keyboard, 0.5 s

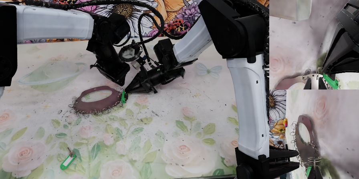R -31 490 490, -89 44 -14, 40 88 26, 2. L -60 461 500, 22 96 15, 70 -5 -71, 11. Camera 512, -1 71 71, 100 2 0

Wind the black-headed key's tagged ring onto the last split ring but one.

R> x2 L> s1 x1
